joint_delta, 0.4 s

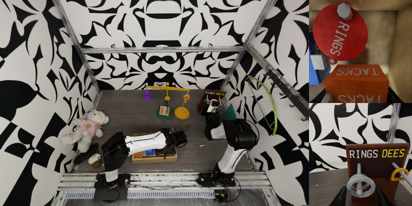R joints 1 107 31 77 13 0, 453 -334 166, 98 -20 2, -20 -98 0, 40. L joints -67 105 79 -61 -9 -70, 148 -1 90, 13 2 -99, 5 -100 -2, 66. Camera -123 63 903, 62 -1 -78, -1 -100 0

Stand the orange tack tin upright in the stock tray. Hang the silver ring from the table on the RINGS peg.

R501507501487496501493 L501510475541514505489
